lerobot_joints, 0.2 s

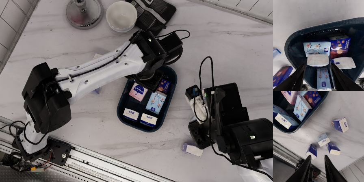R joints 31 84 73 -72 0 -13, 234 -163 159, 11 7 -99, 70 -71 3, 32. L joints -38 127 108 -74 2 -28, 326 41 71, -5 0 -100, -18 -98 1, 64. Camera 145 0 751, 20 7 -98, 34 -94 0
{"right_j1.pos": 30.8, "right_j2.pos": 83.6, "right_j3.pos": 73.3, "right_j4.pos": -72.4, "right_j5.pos": -0.2, "right_j6.pos": -13.3, "right_grip.pos": 36, "left_j1.pos": -38.3, "left_j2.pos": 126.7, "left_j3.pos": 108.3, "left_j4.pos": -74.2, "left_j5.pos": 1.8, "left_j6.pos": -27.9, "left_grip.pos": 72}

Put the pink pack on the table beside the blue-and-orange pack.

{"right_j1.pos": 30.8, "right_j2.pos": 83.6, "right_j3.pos": 73.3, "right_j4.pos": -72.4, "right_j5.pos": -0.2, "right_j6.pos": -13.3, "right_grip.pos": 36, "left_j1.pos": -38.1, "left_j2.pos": 126.9, "left_j3.pos": 106.5, "left_j4.pos": -71.4, "left_j5.pos": 2.0, "left_j6.pos": -27.8, "left_grip.pos": 73}
